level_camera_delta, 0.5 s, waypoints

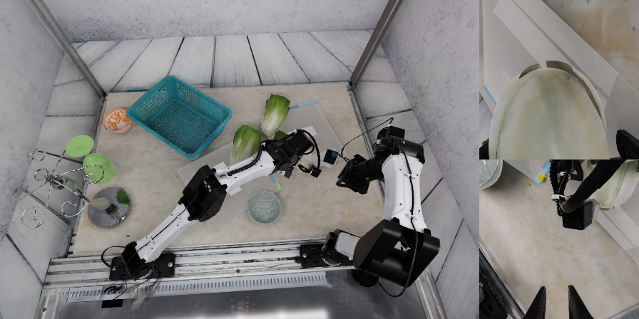R 319 747 316, -30 94 14, 44 0 90, 23. L 208 865 467, 38 79 49, -45 62 -64, 96. Camera 912, 0 89 46, 100 0 0

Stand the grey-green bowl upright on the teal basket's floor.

R500500500500500500501 L423410397484485498501
